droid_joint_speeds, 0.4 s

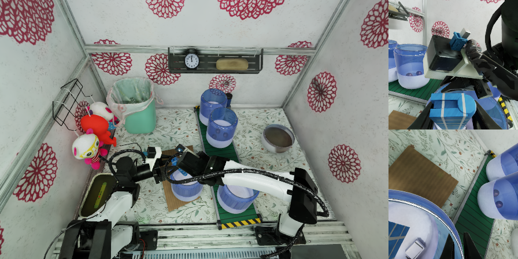R joints 64 103 84 -44 36 6, 277 38 186, 72 8 -69, 55 -68 49, 10. L joints -4 65 17 49 68 -8, 238 131 232, 30 -95 1, -95 -29 14, 45. Camera -113 80 888, 62 -4 -78, -4 -100 2

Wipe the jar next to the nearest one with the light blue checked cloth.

[0.00, 0.01, 0.01, -0.02, 0.00, 0.01, 1.00, -0.20, -1.04, -0.38, -0.38, -0.33, -0.06, 1.00]
